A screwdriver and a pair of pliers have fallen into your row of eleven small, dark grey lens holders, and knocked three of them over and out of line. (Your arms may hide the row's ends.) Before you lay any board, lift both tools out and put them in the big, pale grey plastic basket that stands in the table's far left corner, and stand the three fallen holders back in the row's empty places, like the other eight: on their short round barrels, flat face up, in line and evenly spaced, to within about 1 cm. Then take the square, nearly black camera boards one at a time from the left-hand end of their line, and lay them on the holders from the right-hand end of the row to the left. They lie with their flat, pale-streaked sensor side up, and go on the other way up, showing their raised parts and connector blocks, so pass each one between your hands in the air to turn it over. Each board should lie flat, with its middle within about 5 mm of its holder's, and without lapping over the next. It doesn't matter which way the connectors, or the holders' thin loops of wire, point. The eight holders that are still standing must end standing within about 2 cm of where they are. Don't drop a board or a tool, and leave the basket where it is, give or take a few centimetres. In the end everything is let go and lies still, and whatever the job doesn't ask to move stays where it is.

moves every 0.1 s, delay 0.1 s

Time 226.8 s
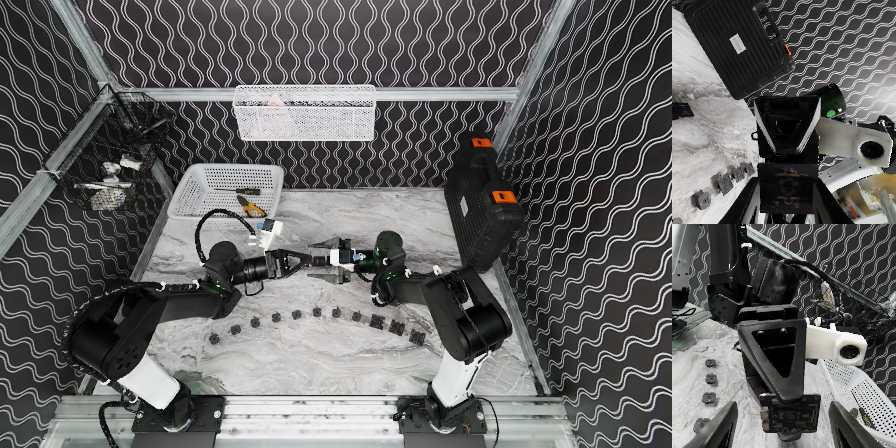C551 R482661353400495498501454589066 L484662352598495520505412452037

R499496503503501501500
R500498501
hold
hold
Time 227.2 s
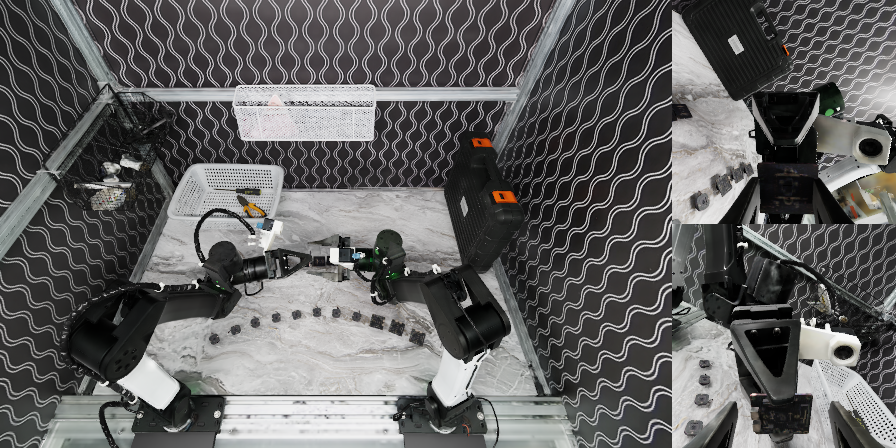C551 R482660354400494499502452588066 L484661352598495520505412452037

hold
R500499500500500500466
R500499500500500500466
R500499500500500500480
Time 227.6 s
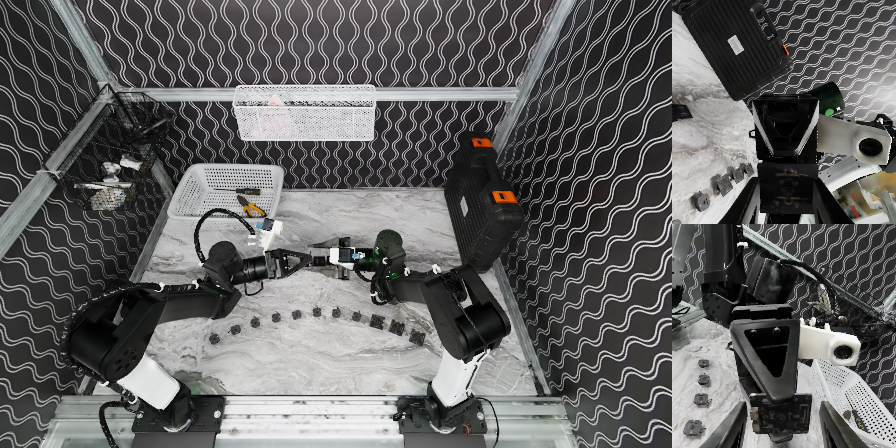C551 R482660354400494499502452588037 L484661353598495521505413451037

R500499500500500500495
hold
hold
R500499500500500500506 L500501500499500500521
L500501500499500500521
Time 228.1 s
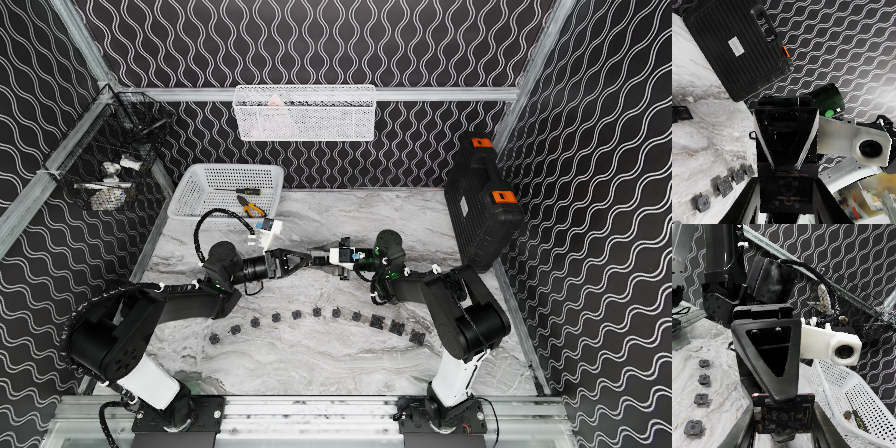C551 R482660354400494499502452588037 L484661353598495521505413451043

L500501500499500500514
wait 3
R507500500 L494500500
R514501500 L487500500
R518501499497502497500 L480500499501500503500
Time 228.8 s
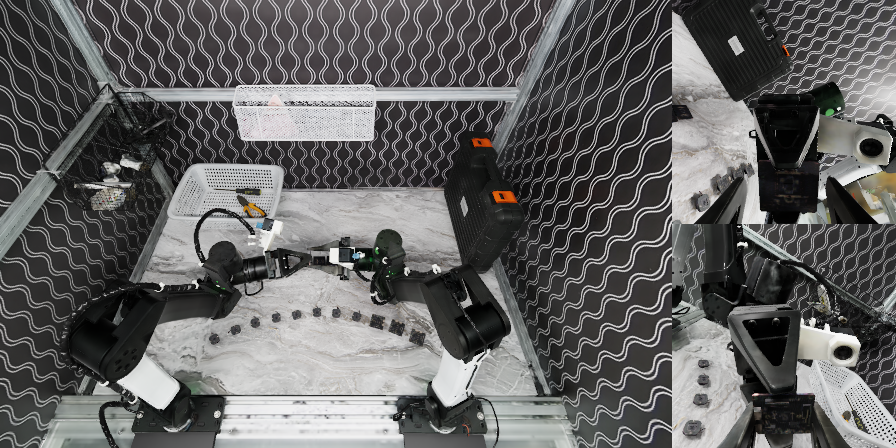C551 R482660354400494499502452588037 L483662352598495520505412452056

R521502497494505494500 L474497500504499506500
R522505494491507491500 L474498502507498511500
R521511494488508488500 L476504503509499514500
R521522496485510485500 L484516510509500518500
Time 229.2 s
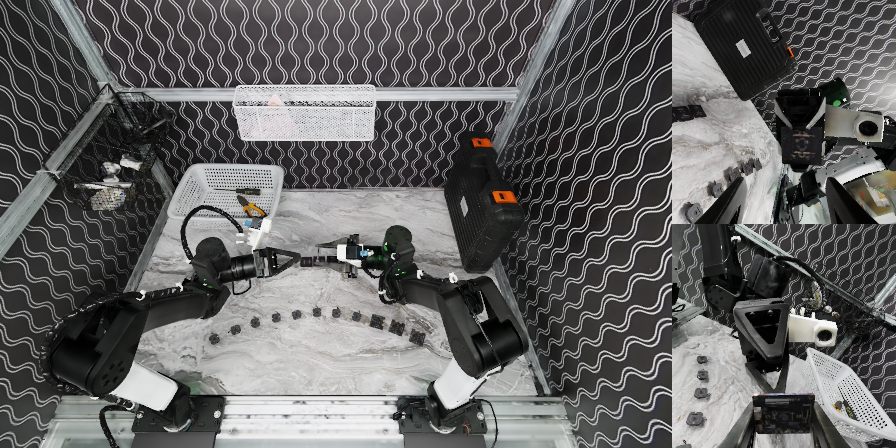C551 R488655354400499505505453588037 L475661352597501522513416448056

R521531496482512483500 L490522518509501521500
R520538494480512481500 L495525521510503523500
R520542492479513480500 L497529521510504524500
R520544490479513478500 L497536522509505526500
